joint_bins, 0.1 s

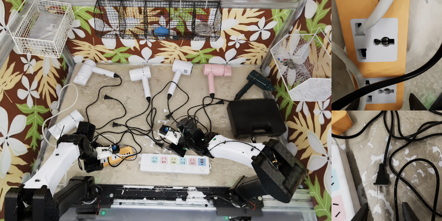R joints 46 83 37 -6 -12 -16, 213 -26 55, 25 58 -78, 92 -40 0, 44. L joints -1 59 28 -57 5 69, 132 287 31, 1 -9 -100, -94 -33 2, 61. Camera -119 -17 898, 52 2 -86, 2 -100 -1

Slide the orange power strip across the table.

128 128 128 128 128 128 113 128 127 128 128 128 128 163
